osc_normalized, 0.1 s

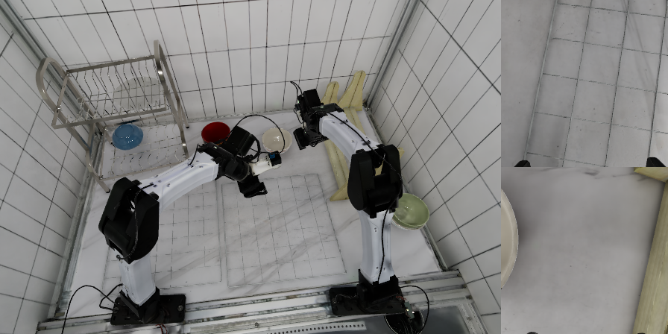R 512 -211 93, 40 -8 -91, 25 -95 20, 60. L 338 -24 114, 16 -51 -85, -97 -24 -4, 69. Camera -100 0 864, 55 0 -83, -4 -100 -3

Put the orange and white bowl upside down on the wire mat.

[0.003, 0.081, 0.013, -0.029, -0.024, 0.038, -0.10, -0.020, 0.080, 0.036, -0.011, -0.003, 0.063, -0.51]
